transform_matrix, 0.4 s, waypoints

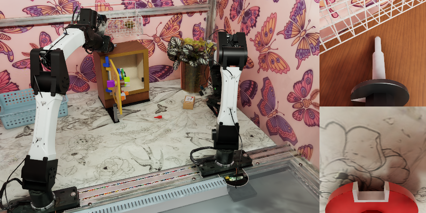R 307 -464 32, -7 -21 -97, 47 -87 16, 84. L 541 10 303, 72 -46 -51, -55 -83 -3, 35. Camera -685 148 715, 82 -26 -51, -30 -95 0
right matrix: 0.882 0.466 -0.074 0.307 0.442 -0.871 -0.214 -0.464 -0.164 0.156 -0.974 0.032; gripper: 0.084
left matrix: 0.416 -0.550 0.724 0.541 -0.303 -0.834 -0.460 0.010 0.857 -0.028 -0.514 0.303; gripper: 0.035

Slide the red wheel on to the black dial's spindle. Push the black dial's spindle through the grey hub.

right matrix: 0.876 0.478 -0.069 0.305 0.457 -0.865 -0.207 -0.464 -0.158 0.150 -0.976 0.021; gripper: 0.085
left matrix: 0.398 -0.554 0.731 0.544 -0.301 -0.832 -0.467 0.003 0.867 -0.034 -0.498 0.304
